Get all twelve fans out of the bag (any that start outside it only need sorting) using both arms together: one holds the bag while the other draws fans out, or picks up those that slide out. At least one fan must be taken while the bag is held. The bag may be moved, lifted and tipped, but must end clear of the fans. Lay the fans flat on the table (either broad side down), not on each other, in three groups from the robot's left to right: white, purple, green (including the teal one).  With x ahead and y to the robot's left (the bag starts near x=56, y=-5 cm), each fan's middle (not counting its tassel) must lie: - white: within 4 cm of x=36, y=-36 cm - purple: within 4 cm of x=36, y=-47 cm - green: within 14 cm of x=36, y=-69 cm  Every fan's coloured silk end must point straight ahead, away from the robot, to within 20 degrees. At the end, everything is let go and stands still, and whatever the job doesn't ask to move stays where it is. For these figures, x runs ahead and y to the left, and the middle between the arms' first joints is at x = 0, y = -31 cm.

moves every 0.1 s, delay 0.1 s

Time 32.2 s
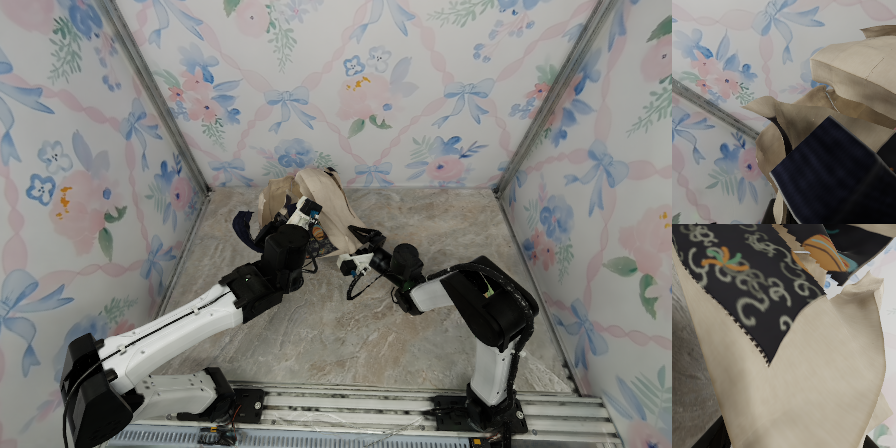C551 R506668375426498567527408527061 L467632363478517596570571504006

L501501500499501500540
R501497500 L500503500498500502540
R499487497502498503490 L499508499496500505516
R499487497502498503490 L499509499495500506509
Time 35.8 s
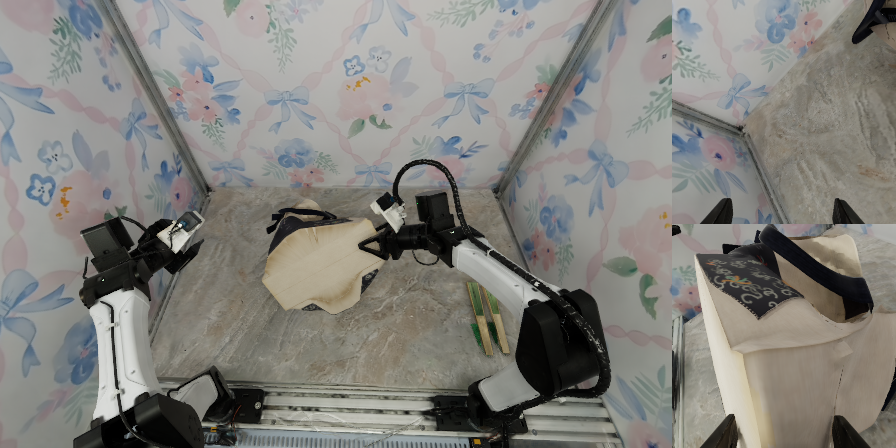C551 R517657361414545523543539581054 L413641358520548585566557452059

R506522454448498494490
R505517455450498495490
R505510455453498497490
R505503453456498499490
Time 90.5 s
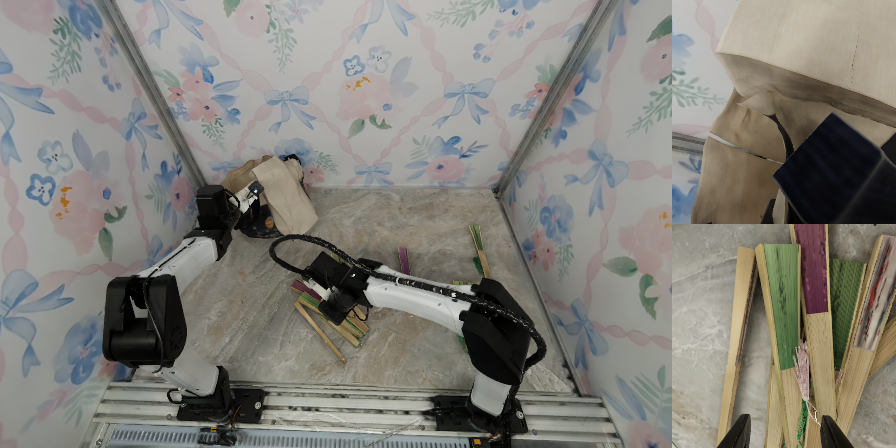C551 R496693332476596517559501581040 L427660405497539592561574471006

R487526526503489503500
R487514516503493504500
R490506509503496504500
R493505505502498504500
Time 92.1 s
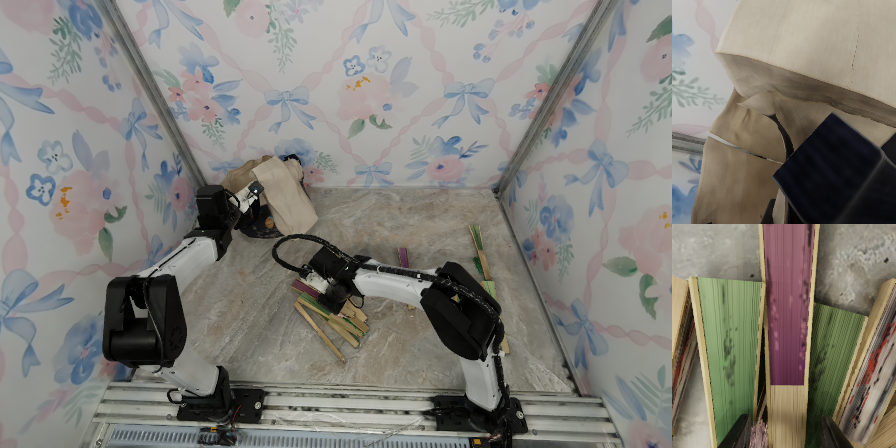C551 R493706342472594516550500587040 L427660405497539592561574471006

R505507496498500497500
R505507496498500497500
R505507496498500497500
R505507496499500497469
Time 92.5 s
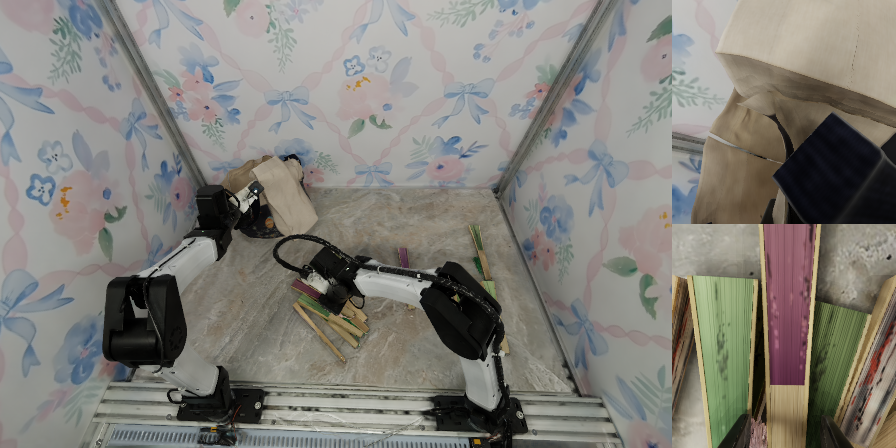C551 R493706342471594516550501587040 L427660405497539592561574471006

R505507496499500497469
R504505497499500498485
R504504498499501498488
R503504499500501498488
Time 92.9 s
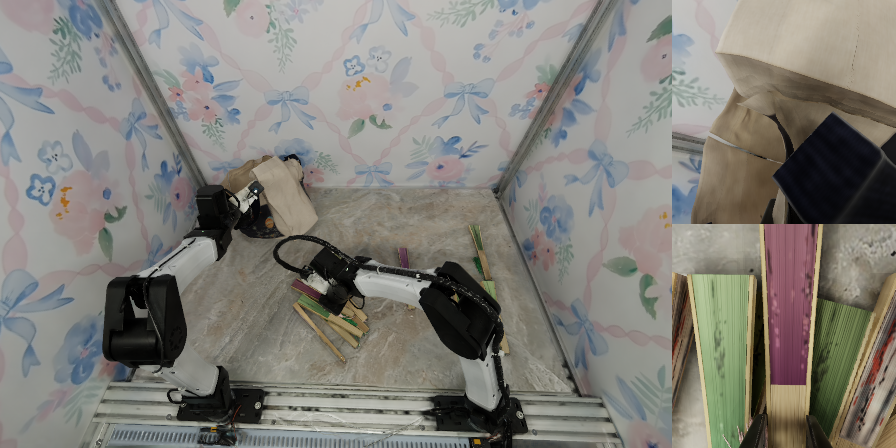C551 R493707342471595516550501587022 L427660405497539592561574471006

R503504499500500498488
R503504499
R503504499
R503504499
R503504499
R503504499
R503503499
R503504499
R503504499
R509494494497500496490
R516484489495500493490
R517464489495502493490
R516445491496503494490
R520430506500514499490
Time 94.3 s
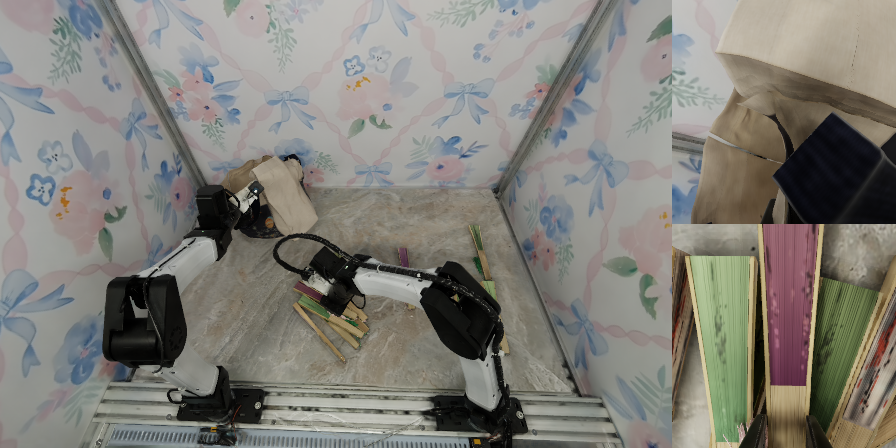C551 R496705339477597511550502587022 L427660405497539592561574471006

R523419522505524505490
R541427537509541509490
R558440548511553510490
R570463547511558509490
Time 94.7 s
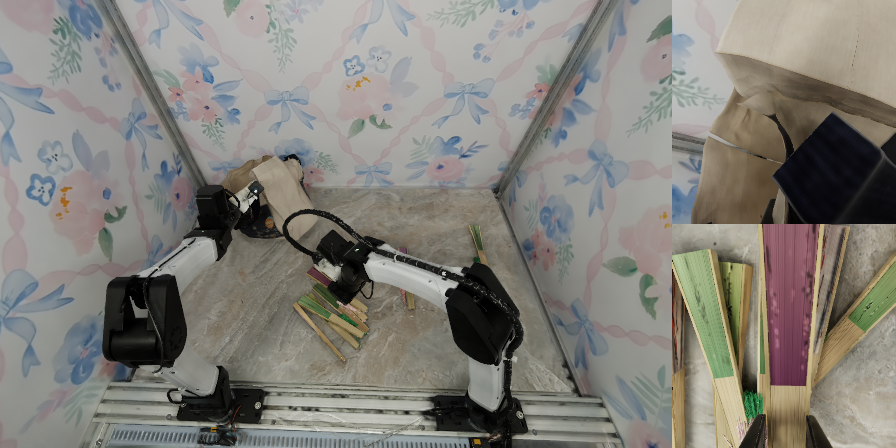C551 R506691344482597515569501573022 L427660405497539592561574471006

R574481543510559507490
R566494539510553507490
R556496540513549508490
R540500537515538508490
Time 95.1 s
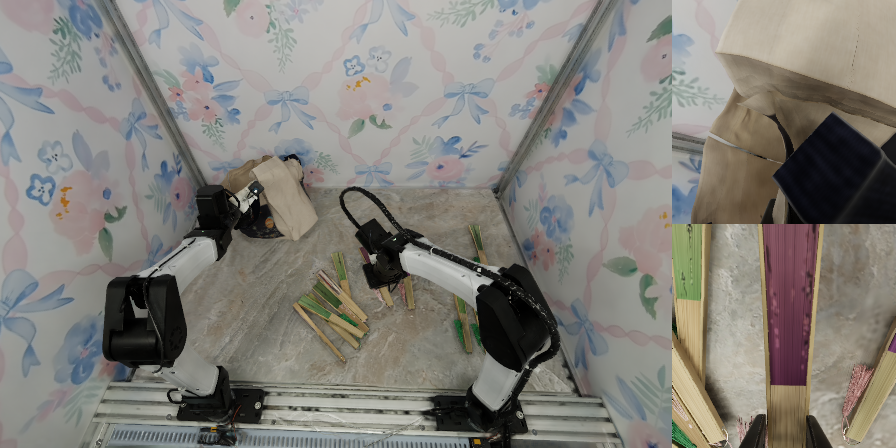C551 R531694352497597523597497525022 L427660405497539592561574471006

R527503534516529508490
R510507526515516507490
R498511521513508507490
R494510518511504505490
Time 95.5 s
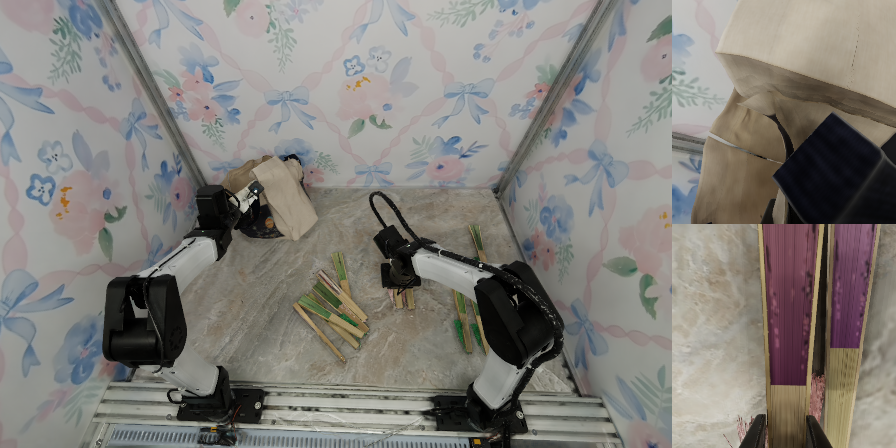C551 R543703355503596526600497500022 L427660405497539592561574471006

R494509517509503504490
R495504514507503503490
R497499511506503503490
R498496509505502502490
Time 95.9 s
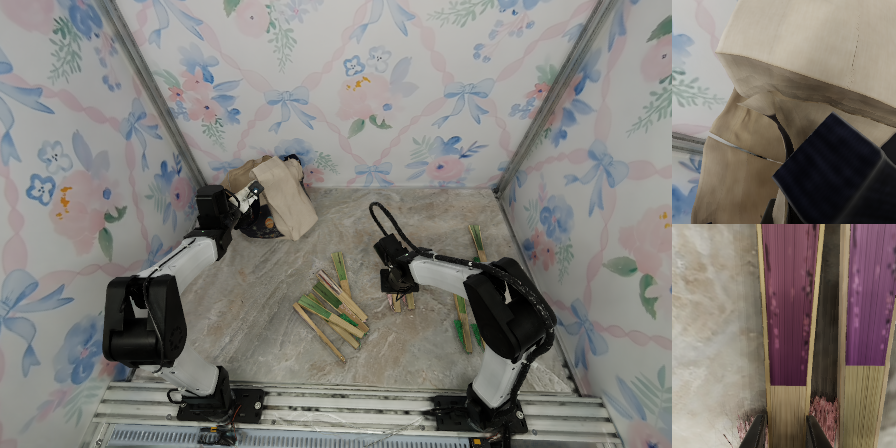C551 R543710355502596528600498499022 L427660405497539592561574471006

R498494508504502502490
R499494507504502502514
R499494507504502502512
R499494507504502502509
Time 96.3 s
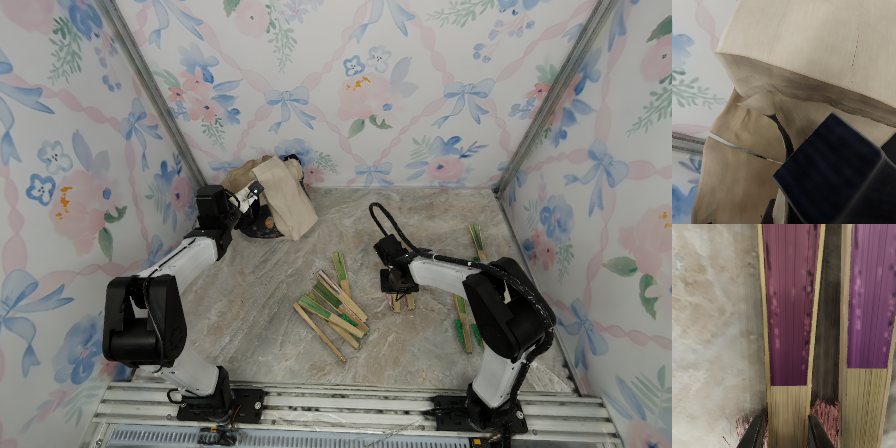C551 R543711355502596528600498499029 L427660405497539592561574471006

R497490510505502502500
R497490510505502502500
R497490510505502502500
R501479502501501500500
R504468493498500498500
R492445487498491499500
R478423485501483501500
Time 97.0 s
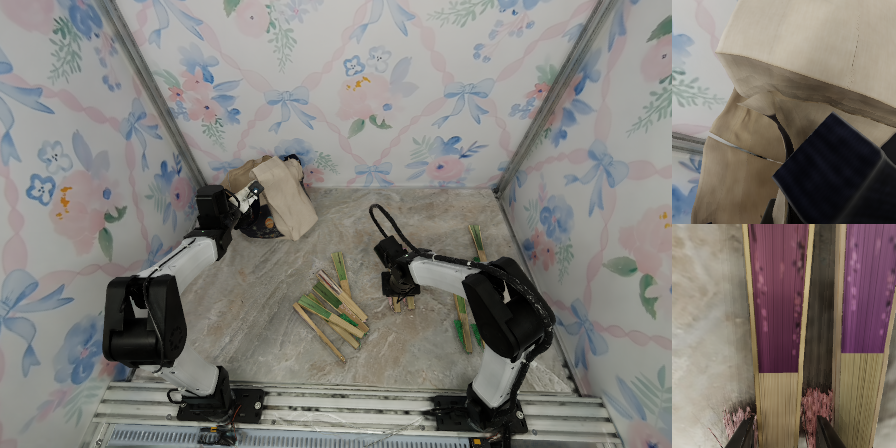C551 R544710352505597523600495499034 L427660405497539592561574471006

R450421478505468506500
R430433468505455508500
R423457455503448506500
R423470452503447505500
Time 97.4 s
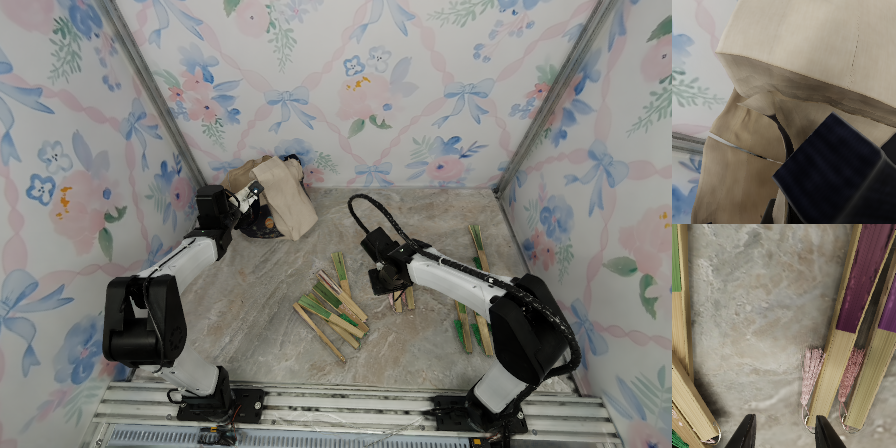C551 R529692346494596526595498530034 L427660405497539592561574471006

R427477455504450506500
R428482459505454508500
R444486472504466507514
R459489482503478506514
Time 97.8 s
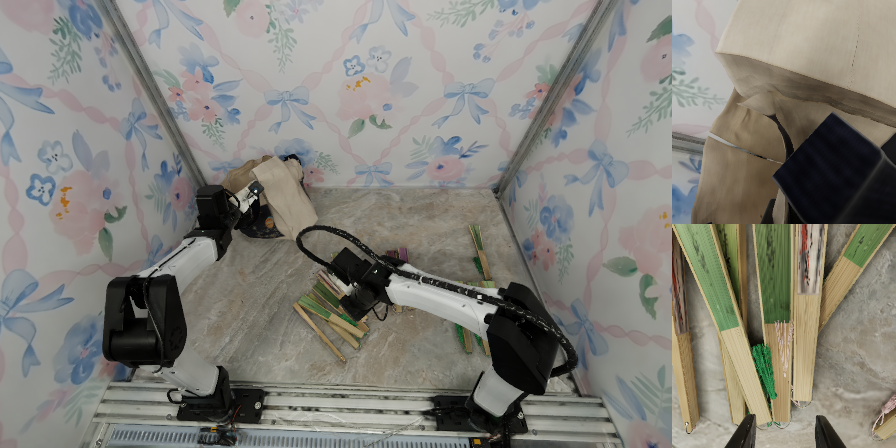C551 R509691330482597518569500572037 L427660405497539592561574471006

R474485495504488506508
R481481502504494507500
R483480504504496507500
R484480504504497507500
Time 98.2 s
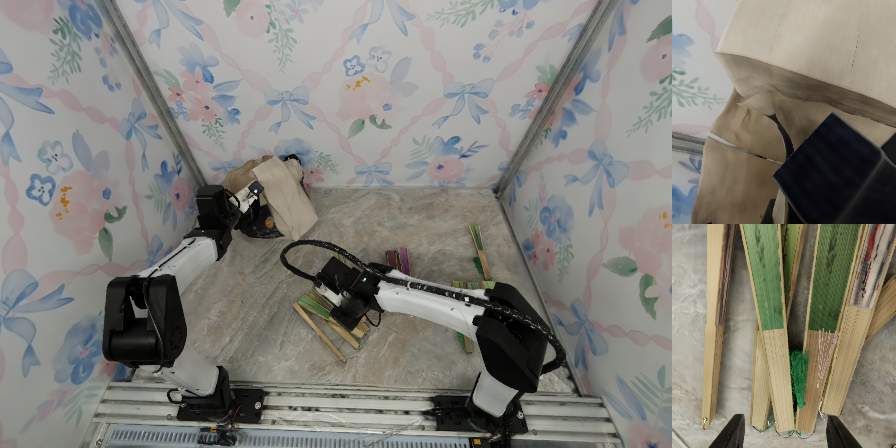C551 R505692326480597515560500580047 L427660405497539592561574471006

R485481504504497507500
R485482503504497507500
R487484503503498506500
R491487502502499505500
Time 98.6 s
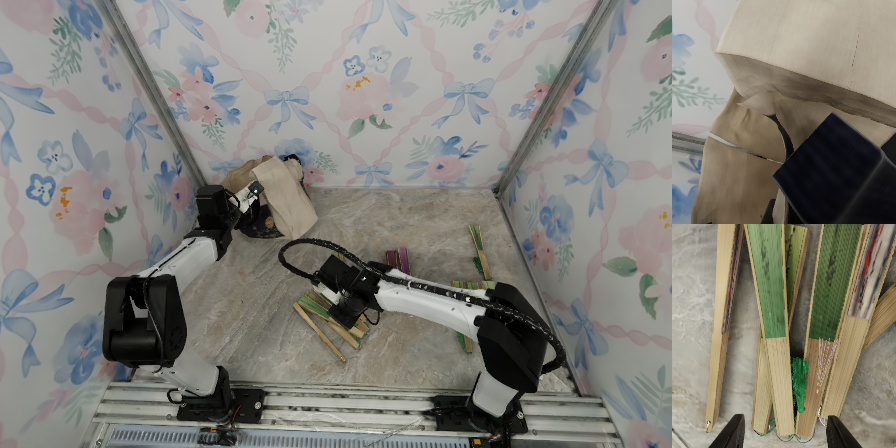C551 R502690327478596517558499581047 L427660405497539592561574471006

R495491501501499503500
R499494500
R500495500
R500495500
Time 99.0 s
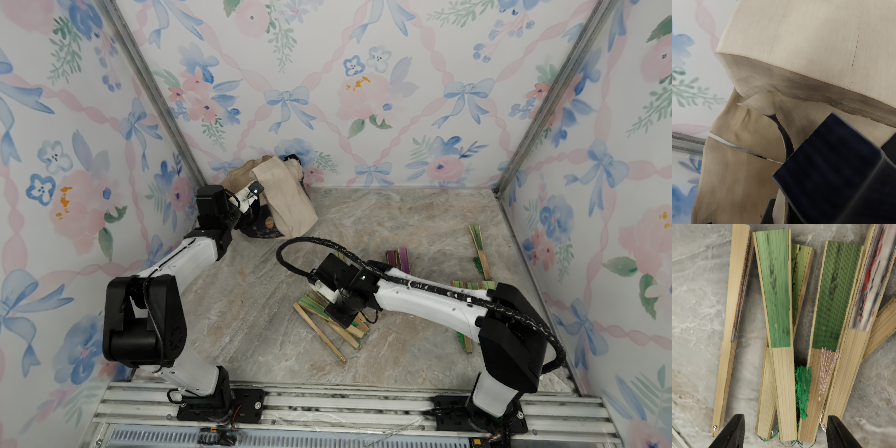C551 R501689328475595517557500582047 L427660405497539592561574471006

R500496500
R501498500
hold
hold
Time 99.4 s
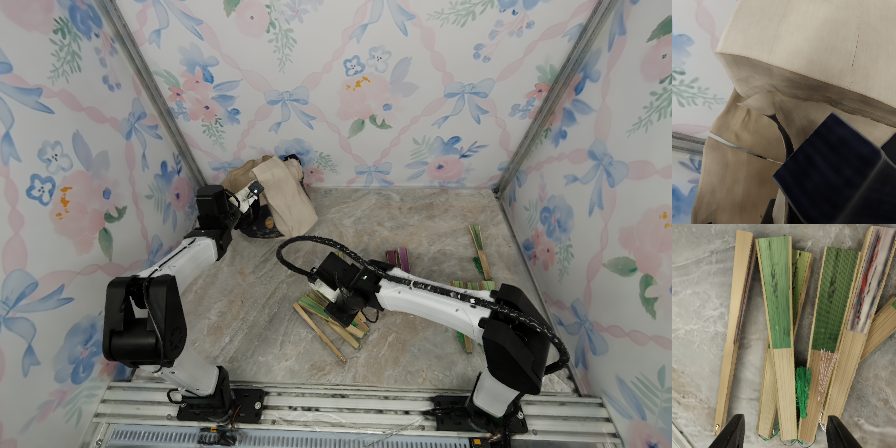C551 R500687328474595518557500582047 L427660405497539592561574471006

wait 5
R482516510502497502500
R463531520503494505500
R455542525503494505500
R456549524502494504500
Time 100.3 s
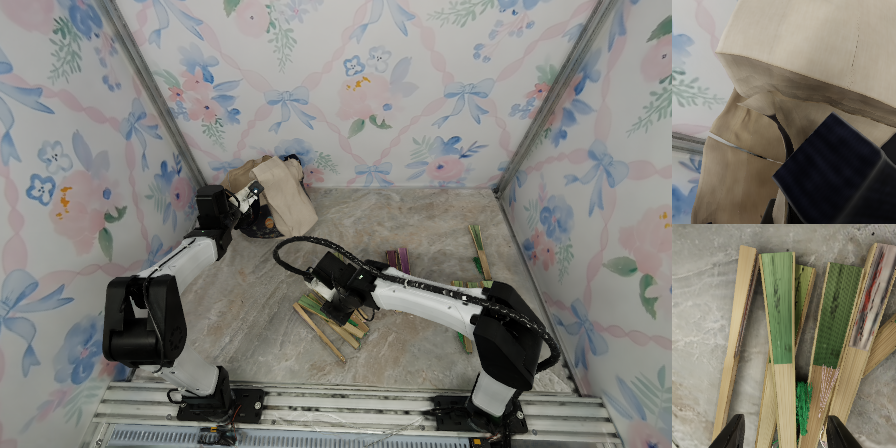C551 R496691330472594518555500583047 L427660405497539592561574471006

R470538517502496503500
R479526512502497503500
R488517508502499503500
R493516505
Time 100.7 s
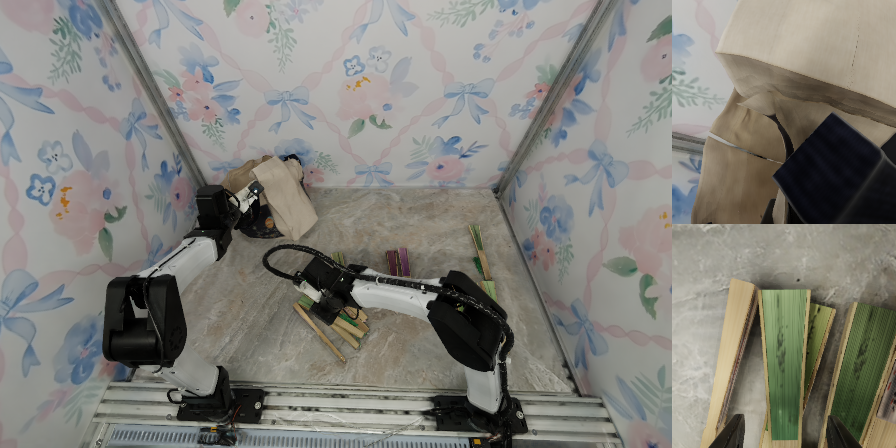C551 R488702335470594518552500586047 L427660405497539592561574471006

R496519503
R499524501
R503528499498500497500
R505531497497500496500
